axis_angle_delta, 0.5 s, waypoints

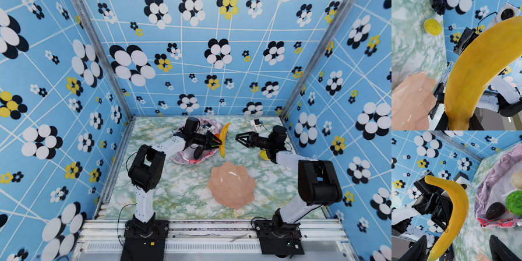R 378 -147 220, 30 95 -6, 42 -19 -89, 72. L 351 -53 202, -14 -97 -21, 0 -22 98, 20. Camera -123 72 888, 64 0 -77, 0 -100 -1

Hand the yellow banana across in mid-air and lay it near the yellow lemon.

right position: 0.0 0.0 0.0; rotation: -0.18 0.28 -0.94 0.6; gripper: 7.2
left position: -0.5 -0.5 0.4; rotation: -0.69 -0.13 -0.71 3.0; gripper: 0.0
